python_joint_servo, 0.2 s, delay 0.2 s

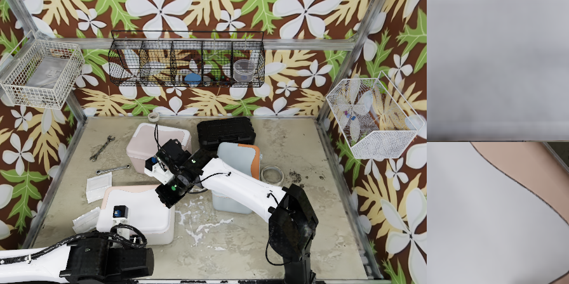R joints 51 109 97 -53 -21 5, 232 95 169, -4 53 -84, 77 -52 -37, 0. L joints -83 56 45 -75 -37 -85, 121 179 143, 60 2 -80, 4 -100 0, 42. Camera -106 -59 876, 63 0 -78, 0 -100 0
right.servo_j([0.889, 1.897, 1.691, -0.919, -0.367, 0.094])
right.gripper.move(0.000)
left.servo_j([-1.446, 0.983, 0.784, -1.304, -0.649, -1.480])
left.gripper.move(0.042)

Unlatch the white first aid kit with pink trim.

right.servo_j([0.896, 1.909, 1.678, -0.932, -0.357, 0.096])
left.servo_j([-1.768, 1.108, 0.674, -1.437, -0.893, -2.001])
left.gripper.move(0.035)
